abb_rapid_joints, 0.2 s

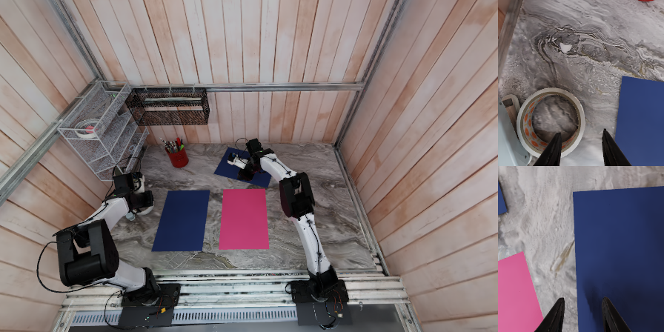R joints 23 141 121 -43 -23 -40, 508 -20 47, 22 52 -83, 92 -38 1, 39. L joints 17 87 49 -18 4 5, 362 400 75, 56 10 -82, 17 -98 0, 40. Camera -135 -60 890, 64 0 -77, -2 -100 -1
T_ROB_R: MoveAbsJ [23.0,141.0,121.2,-43.5,-23.1,-39.9], vmax, fine, tool0;
T_ROB_R: g_MoveTo 39.0;
T_ROB_L: MoveAbsJ [16.6,86.9,49.5,-18.1,3.9,5.4], vmax, fine, tool0;
T_ROB_L: g_MoveTo 39.6;

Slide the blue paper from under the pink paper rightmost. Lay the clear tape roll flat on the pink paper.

T_ROB_R: MoveAbsJ [22.4,142.1,123.5,-45.4,-26.6,-42.4], vmax, fine, tool0;
T_ROB_R: g_MoveTo 39.7;
T_ROB_L: MoveAbsJ [16.9,87.9,48.0,-16.8,4.2,6.4], vmax, fine, tool0;
T_ROB_L: g_MoveTo 39.8;
